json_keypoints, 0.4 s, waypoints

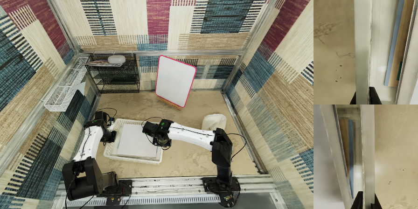R 210 24 106, 18 -3 -98, -15 -99 1, 11. L 244 343 102, 17 1 -99, -13 -99 -3, 12. Camera -111 59 880, 63 -1 -78, -3 -100 -1
{"right": {"points": [187.9, 27.7, 223.9, 212.4, 39.1, 105.9, 207.8, 8.5, 106.1]}, "left": {"points": [224.0, 341.7, 219.9, 241.7, 327.3, 101.0, 245.9, 358.8, 102.1]}}

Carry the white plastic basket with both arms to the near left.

{"right": {"points": [183.6, 35.0, 187.8, 208.2, 43.6, 69.8, 204.2, 16.2, 70.2]}, "left": {"points": [217.6, 351.4, 189.8, 236.1, 335.4, 71.5, 239.8, 362.9, 71.6]}}
